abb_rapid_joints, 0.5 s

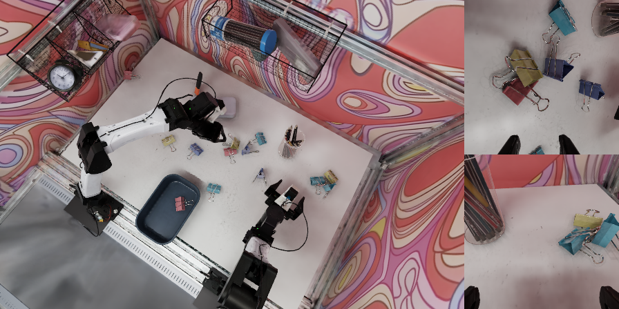R joints 3 98 24 53 10 3, 408 -309 72, 93 -12 -34, -13 -99 1, 94. L joints -28 122 108 -49 20 -38, 430 12 130, 23 -50 -83, 5 -85 52, 29. Camera 156 -215 1037, 26 16 -95, 53 -85 0
T_ROB_R: MoveAbsJ [3.2,98.1,24.3,53.4,10.0,3.1], vmax, fine, tool0;
T_ROB_R: g_MoveTo 93.6;
T_ROB_L: MoveAbsJ [-28.3,121.9,107.8,-49.0,19.6,-38.5], vmax, fine, tool0;
T_ROB_L: g_MoveTo 29.3;

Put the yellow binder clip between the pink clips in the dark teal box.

T_ROB_L: MoveAbsJ [-25.4,117.5,95.6,-36.1,20.9,-63.7], vmax, fine, tool0;
T_ROB_L: g_MoveTo 30.0;
